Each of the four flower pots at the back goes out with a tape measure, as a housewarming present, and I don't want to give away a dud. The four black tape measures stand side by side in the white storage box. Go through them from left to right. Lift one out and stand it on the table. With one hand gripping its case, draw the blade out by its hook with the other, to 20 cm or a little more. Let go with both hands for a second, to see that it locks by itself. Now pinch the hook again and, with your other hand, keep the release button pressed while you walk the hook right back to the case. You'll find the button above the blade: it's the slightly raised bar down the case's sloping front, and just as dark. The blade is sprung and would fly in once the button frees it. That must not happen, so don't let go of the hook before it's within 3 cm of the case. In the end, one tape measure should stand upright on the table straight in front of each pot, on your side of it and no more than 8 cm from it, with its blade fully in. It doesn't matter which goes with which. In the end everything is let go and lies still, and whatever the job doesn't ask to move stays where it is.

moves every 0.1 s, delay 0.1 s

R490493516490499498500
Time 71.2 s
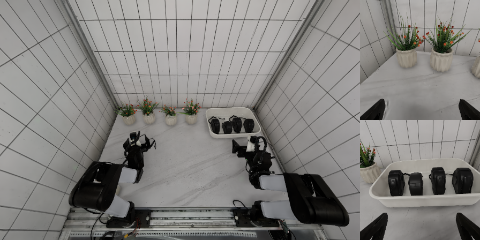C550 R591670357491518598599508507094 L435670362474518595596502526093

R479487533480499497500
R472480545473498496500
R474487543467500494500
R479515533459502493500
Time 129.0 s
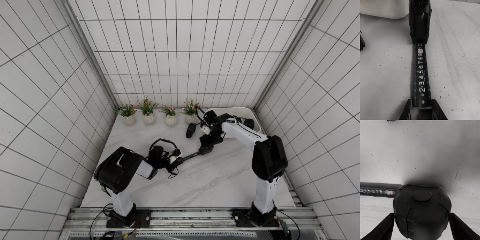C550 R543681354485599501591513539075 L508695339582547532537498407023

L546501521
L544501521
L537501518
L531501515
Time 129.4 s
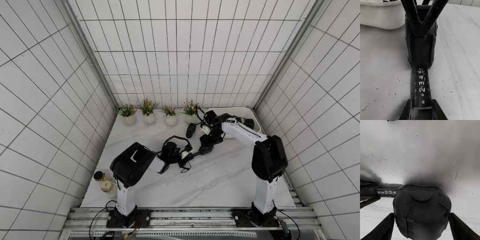C550 R543681354485599501591513539074 L523695345582547532537498407023

L519502510
L512502507
L505502504
L502502503
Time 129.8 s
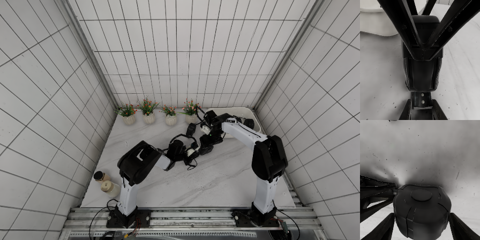C550 R543681354484599501591514540074 L528695348582547532537498407023

L500502502
L500502503
L500502502
L500502502
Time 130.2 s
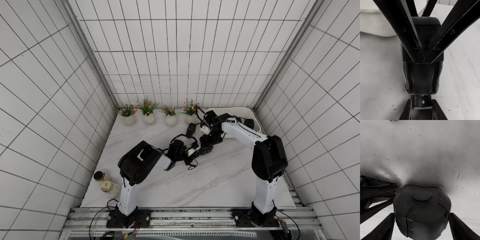C550 R543681354484599501590514540074 L529695348582547532538498407023

L499502502500498500518
L498502502500499500518
L498502501500499500513
L498501500
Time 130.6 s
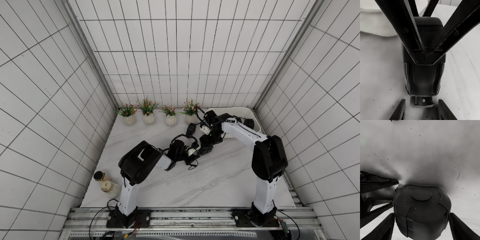C550 R543681354484599501590514541074 L529696348582547533538498408039

hold
hold
R501500500501501499520
R501500500501501500520
R503500501501501499512
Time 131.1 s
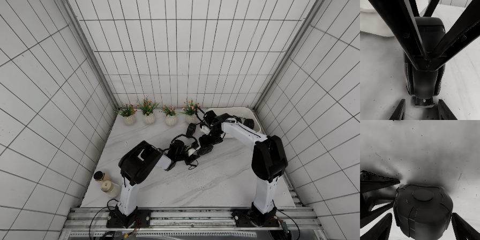C550 R542681353484599501590515541092 L529696348582547533539498408039

R504500502
R504499501
R504499501
R507481501
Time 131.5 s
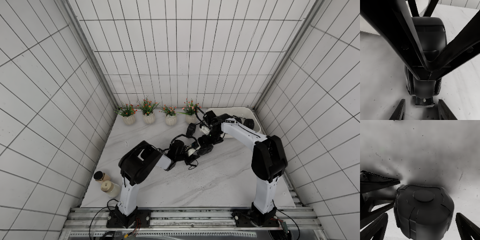C550 R542682353484599500590515541093 L529696348582547533539498408039

R509462501
R518452510503503499500
R528449519505505499500
R543459528507507498500
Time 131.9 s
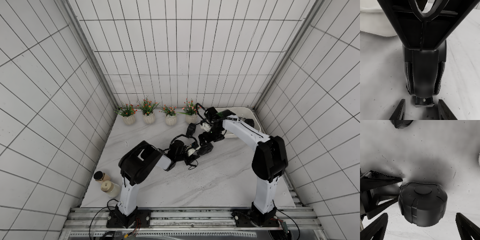C550 R544672357483598504591515539093 L529696348582547533539498408039

R552467533508507497500
R554473537509507496500 L494495497
R553476540509506496500 L489489494
R550484541509506496500 L485481492
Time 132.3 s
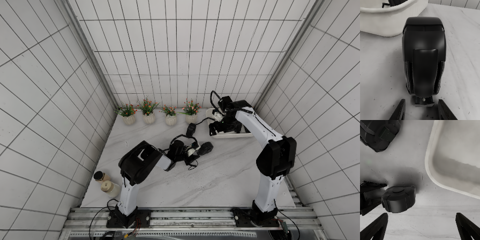C550 R560661369484597515595511529093 L528696347582547533539498408039

R550495541507506495500 L484474492499500502500
R550505539506506495494 L493460499499500505524
R550509541507506495494 L503450503499499507524
R549512542508506496490 L511447507498499510528
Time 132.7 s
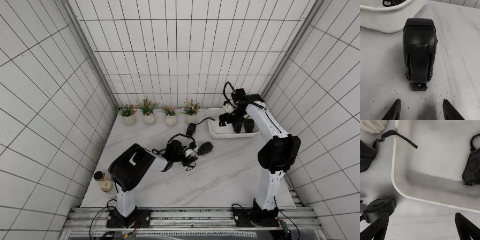C550 R578660382488596524598507519086 L525686346578553533541497409067

R549514546510506496493 L514449509498498511517
R548515547511506496490 L517464505497499510509
R548516548511506496493 L516478503496499508500
R548515548512506496490 L508489501497499505500
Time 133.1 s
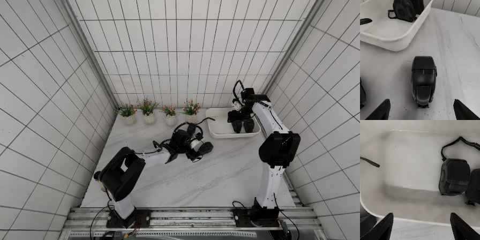C550 R591665392491595531599505512074 L530676349575558533541499409080

R549515549512506496494 L504493501498499503500
R534510536509504496500 L501496501
R519504524507501496500 L503494502
R507500513504499497500 L504491503
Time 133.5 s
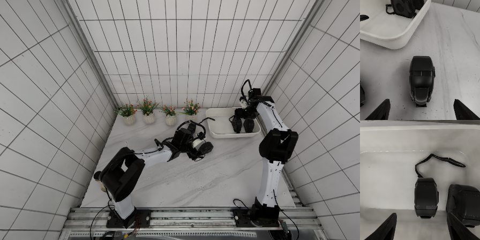C550 R603670401495593538600503505068 L530676348572561532542498409080

R502497511504498497500 L505490504
R502498510503499497500 L505490504
R502498509503499498500 L504493502
R502500508502499498500 L502497500
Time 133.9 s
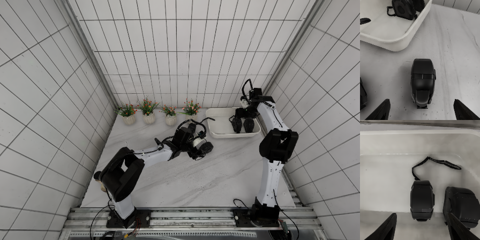C550 R603668403496592540600502506068 L531674349573560533542499409080

R501503504
R501504502
R500503500
hold
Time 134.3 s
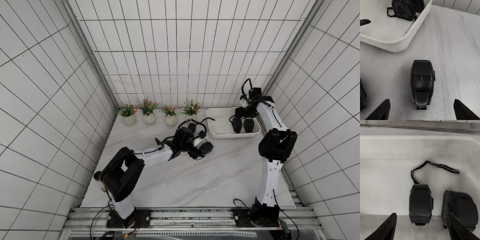C550 R604669404497591540600501507068 L531674349573561533542498409080

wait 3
R500517499497501500500 L509511503
R500534499493501500500 L518522506
R499545502492501500500 L524530509501499500500
R499551504492501500500 L526530511
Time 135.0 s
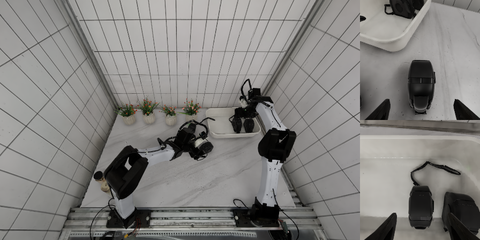C550 R603675405496592538600501507068 L535681349572563531542497409080

R499538504496501500500 L525520513503498498500
R499520504 L525510517504498496500
R499507503 L519501516504498496500
R499501503 L513498513504499496500
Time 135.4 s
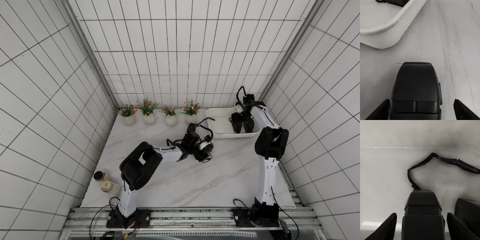C550 R603685406497594534600501507068 L542689352571563531542497409080

R500502500 L507497509503499497500
R500502498 L504498506502499498500
R500503497 L503499504
R500503497 L502499503
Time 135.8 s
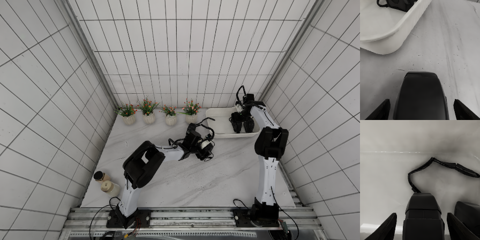C550 R603685407497593536600500508068 L543688353571562533543498410080

R500503497 L502499503
R500501497 L502499503
R500501498499501501462 L502499503502500499460
R500499499499501500462 L502499502501500499460
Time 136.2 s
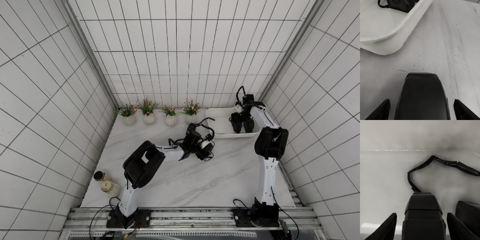C550 R603686406497594534600501507050 L543688354571561533543498410060

R500498500500500500481 L501499501501500499471
R500498499500500500486 L501499500501501499487
R500498499500500500486 L501499500501501499487
R500499499500500500486 L501499500501501499487
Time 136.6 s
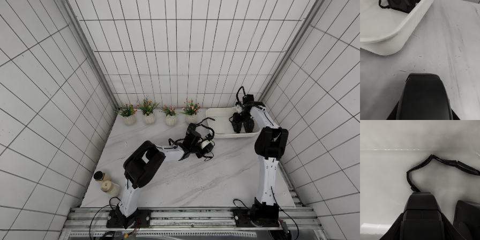C550 R603686406497594535600500507045 L543688354571561534544498410044

R500490501 L501479500
R500482502 L501460500
R500466504503500500490 L495444500500497499490
R500452506508500500490 L488429500501494498490
R501436508514500500490 L465423502504483496490
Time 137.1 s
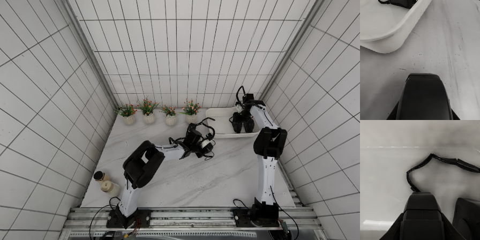C550 R603684405497595531600501506045 L541687353567567531545496411044

R501424510518500501490 L447420507507474494490
R501408511522500501490 L430430509508466494490
R500391513527499501490 L419447511506462495490
R498400514526499501490 L413464516505459496490
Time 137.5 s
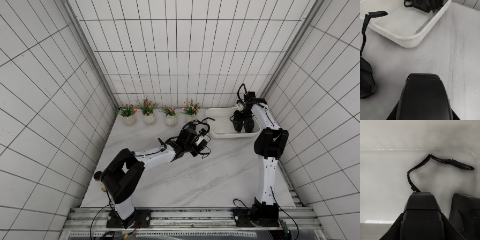C550 R603676405497594535600501505045 L525671351558565549565498424044

R499418512522499501490 L410474517505458497490
R499440510517499501490 L416476519506463497490
R500455509513499501490 L423474522507469496490
R500459508512499501490 L433471528508477495490
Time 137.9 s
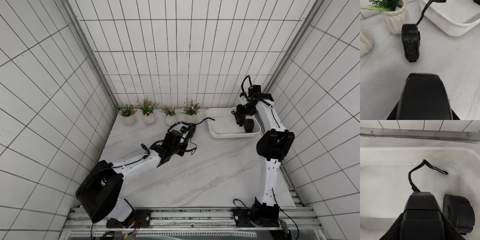C550 R602666406497590543600501505045 L499671355535567565588500452044

R500458509513499500490 L441471531509483495490
R500462509512499500490 L458473540508489496490
R501467508511499500490 L475474547508494496490
R502474507509499500490 L492476556509499497490
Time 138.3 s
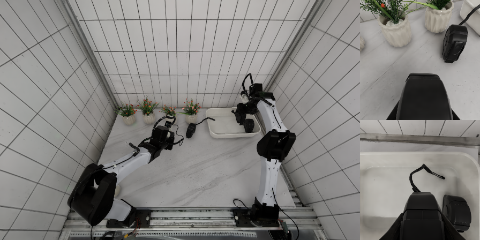C550 R602659407496588548600501506045 L482671364523568570595499469044

R502485506506499499490 L502476563510502497490
R501495504 L504481560511502496490
R500503502 L503484557512502496490
R499506501 L502479541512502496490
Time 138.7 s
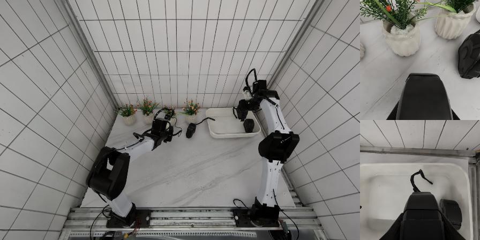C550 R602654409496585553600501506045 L482677380524569568595498469044

R499506501 L502471528512501497490
R499506501 L502463519513501497490
R500506501 L503458518514501496490
R500506500 L503459517513501496490
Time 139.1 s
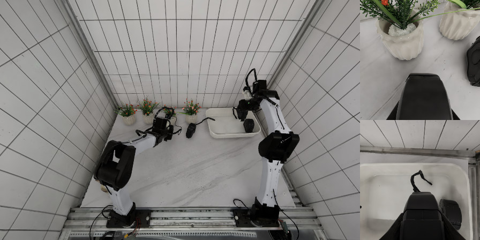C550 R602654409496585553600501506045 L482680383524570567595498468044

R500506500 L502460517513501496490
R500505501 L501463515512500497490
R501506500 L500469511510500497490
R501506500 L499477506507499498490
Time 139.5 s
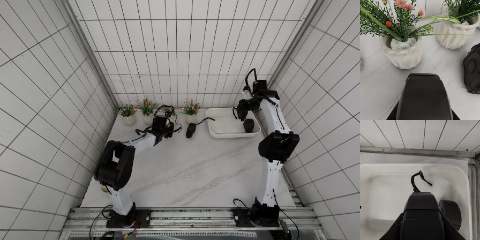C550 R602654409496584554600501507045 L483675386526564572594499467044

R501506500 L499484502504499499490
R500505500 L499492501
R501505500
R501505500 L499503499
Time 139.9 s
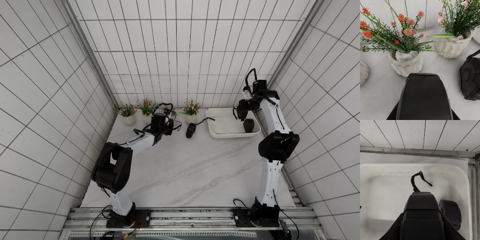C550 R602654409496584554600501507045 L483670387527560575594499467044

R501505500 L499503499
R500505500 L499503499
R500504500 L499503499
R500503499 L499503499
L499503499
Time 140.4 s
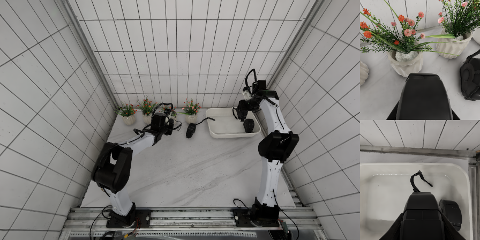C550 R603655409496585553600500507045 L483670387527560575594499467044

L500503499
L499503499
L499503499
L500503499
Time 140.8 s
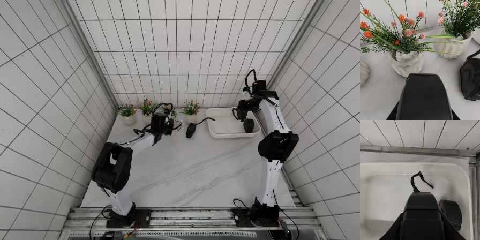C550 R603655409496585553600500507045 L483670387527560575594499467044

L500503499
L500502499
L500502499
hold
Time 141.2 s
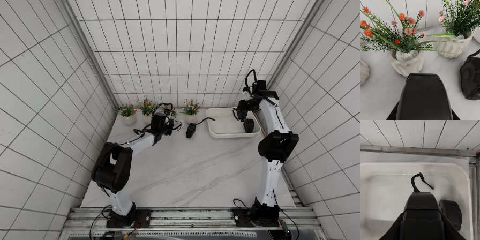C550 R603655409496585553600500507045 L483670387526561575594499467044

hold
R500498500
R500497500
R500497500
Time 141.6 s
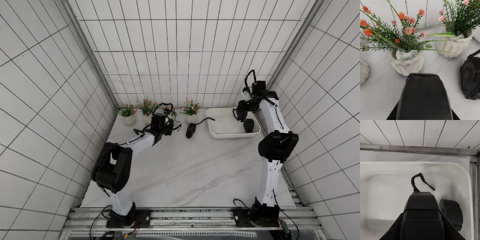C550 R603656409496585552600501507045 L483670387526561575594499467044

R500497500 L500515500
R500497500 L500528500
R496495492 L500539500
R492493483 L500551499
R486490465500508501490 L499555497
R480478455502515501490 L499548497
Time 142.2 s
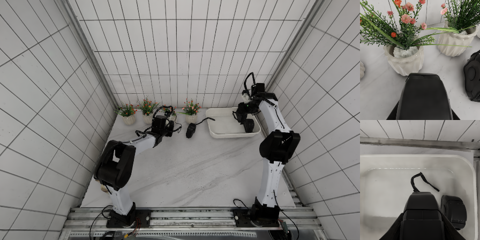C550 R602661402497589546600501505045 L483680387526561575595499467044

R473470448504523502490 L500534498
R471468446505529502490 L500524500
R474476444504534502490 L500517500
R478486440501537502490 L499516498
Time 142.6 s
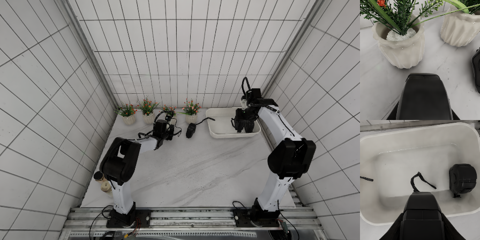C550 R590654383504588546599502486045 L483685388527560575595499467044

R479498443498539502490 L499517496
R478505444496541502490 L498519495
R471516454495542502490 L498520494
R466525461494542501490 L498521494
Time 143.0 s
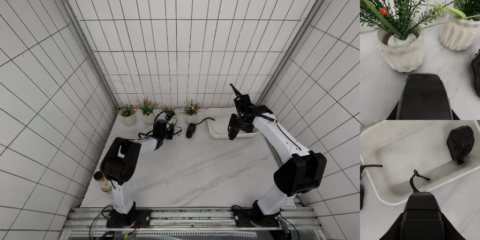C550 R577653367515590542590506456045 L483684388527559576595499467044

R461533470493543500490 L498519494497501501540
R459542477492543499490 L499512496498501501540
R457547482491544498490 L495497487498501501528
R457544483492544497490 L490495472494500502500
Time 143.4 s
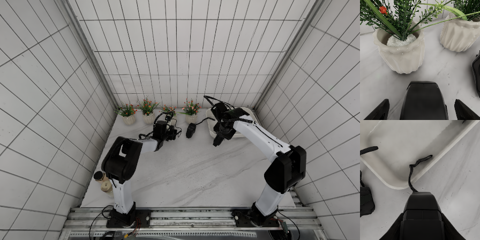C550 R558664361522593529570506429045 L484684389528555578595499467084

R467538482493539496490 L486487462493500503500
R478536481494533495490 L486478460494500502500
R497537481494524493490 L484479457493500502500
R509538482493516492490 L482489451491500503500
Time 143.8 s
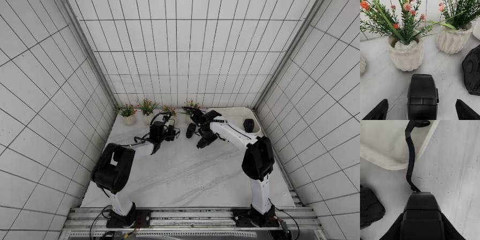C550 R542675359525594521546508412045 L481673381529551581594499467085

R515529486493510492490 L478503439488501504500
R516522487493506492490 L475510430487501504500
R514515488493504492490 L487518432488506504496
R515513488493503492490 L500523438490511503500
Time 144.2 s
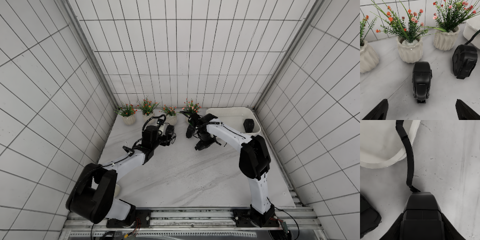C550 R542679359526594520540509409045 L475666365529551581594499467084

R516512487492502491490 L526533452492522503487
R516512486492502491490 L544541460493530502489
R516511486492502491490 L561540466496537500484
R515508488493501492490 L566537469498540499490
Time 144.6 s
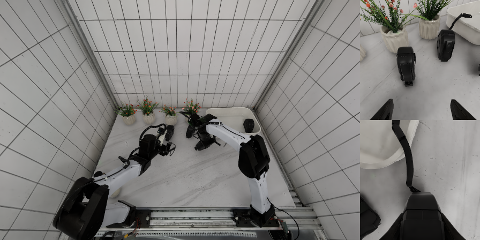C550 R543681358528594517539505408045 L484673355545552572585499448066

R512503491495501493490 L567533469500541498485
R509499494498500495490 L567529469502542497489
R505503497499500497490 L564527471502539497486
R503509499 L562524475503537496491
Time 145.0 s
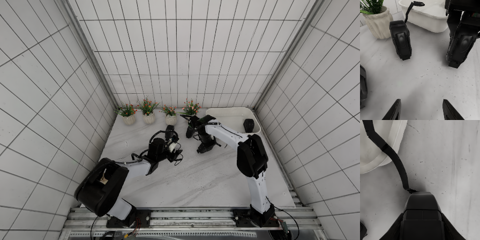C550 R546683356533593513538499408045 L503684349570550551560498420047

R501513500 L552522485502527497500
R499515502 L542526492501518498500
R496510504 L526521493499511499500
R496506506503500502490 L514515492498507500500
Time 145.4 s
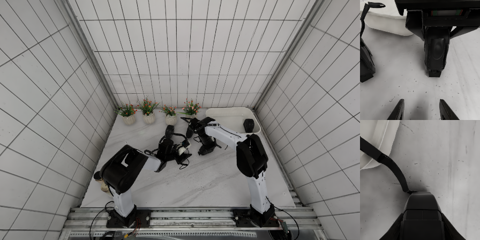C550 R547686354535593511538497408045 L517690348580545538543500410043

R496505506502500502490 L506508491497505501500
R495505506502500502490 L504507491496504502500
R495505505502500502490 L503510490495504502500
R495505506503500502490 L503510489494504503500
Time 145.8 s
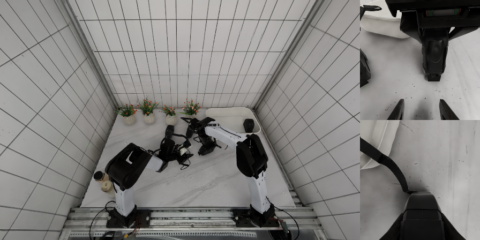C550 R547686354535593511538497408045 L518689348582543538542502409043

R496505506502500502490 L502511490494504503500
R496505505 L501511491494503503500
R496505504 L499510493495501503500
R497505504 L498509495496500502500
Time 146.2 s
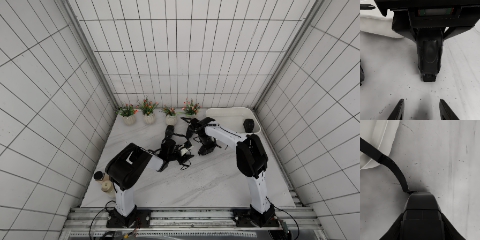C550 R547686354535593511538497408045 L519691346582545534539499408043

R497505504 L498506497
R497504504 L498504499
R497504504 L499503500
R497504504 L499502500
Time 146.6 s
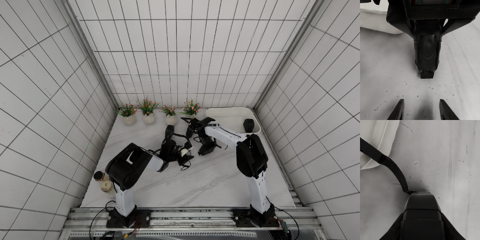C550 R547686354535593511538497408045 L519692346582547533539498408043

R496504504
R497504504
R497504504
R497504503
R496504504 L509504502
R497504503 L519507503
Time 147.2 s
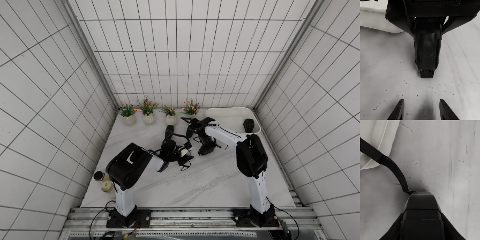C550 R547686354535593511538497408045 L519693345582547533539498408043

R497504504 L527509505
R496504504 L530504509503499499500
R497504504 L524502511503497499500
R497504504 L518503511501497500500
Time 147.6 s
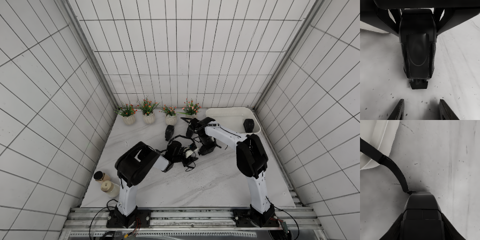C550 R547686354535593511538497408045 L528696346583547531536498407043

R496504504 L512503510500497500500
R496504504 L509503509500497501500
R496504504 L505503506499497501500
R497504503 L502504504499497501500
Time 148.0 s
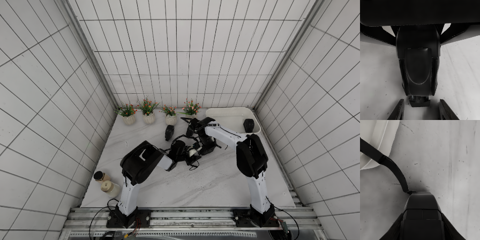C550 R547686354535593511538497408045 L531696348583546532537499407043

R496504504 L501504503499498501500
R497504504 L500504503
R497504503 L500503503499498501468
R496504503 L500504503499498501468
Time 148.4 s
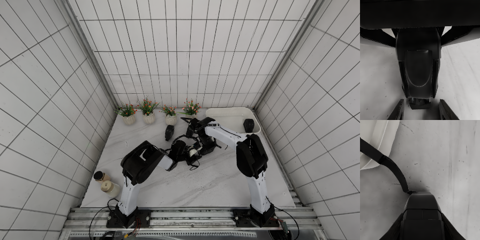C550 R547686354535593511538497408045 L532696348583546533537499407027

R496504503 L500504502499498501484
R496504503 L500503501499499501488
R497504503 L499503500499499501488
R497504503 L499503500499499501488
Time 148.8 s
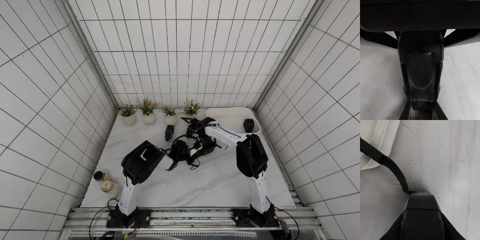C550 R547686354535593511538497408045 L532696348583546533538499407023

R496504503 L493503497
R496504503 L486503494
R496504503 L470503487
R497504503 L454503480
R497504503 L441504473
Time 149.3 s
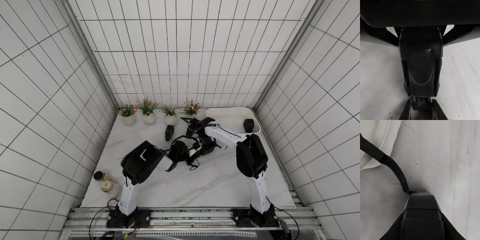C550 R547686355535593512540497408045 L527696346582545535539499408023

R497504502 L438503471498502502490
R498504502 L438503472499502502490
R498504502 L439503472499502502490
R497504502 L439503472
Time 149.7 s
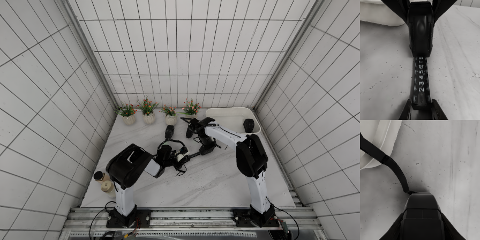C550 R547686355535593512539497408045 L509696339582545534539498408023

R497504503 L439503472
R497504503 L440502472
R497503503 L441502472
R497503503 L452502476
